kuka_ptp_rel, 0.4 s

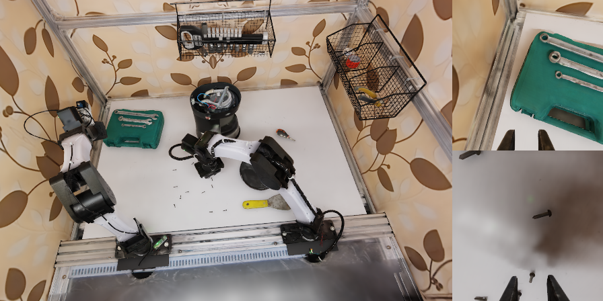R joints 53 129 102 -62 0 29, 259 47 28, 2 2 -100, 41 -91 -1, 25. L joints 25 95 73 -25 11 11, 424 474 173, 69 13 -71, 18 -98 -1, 19. Camera -190 -1 956, 52 -2 -86, -8 -100 -2

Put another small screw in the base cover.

R: PTP_REL {A1 -0.09, A2 0.04, A3 -0.25, A4 0.39, A5 -0.23, A6 0.03}
R: GRIP(25.8)
L: GRIP(18.9)
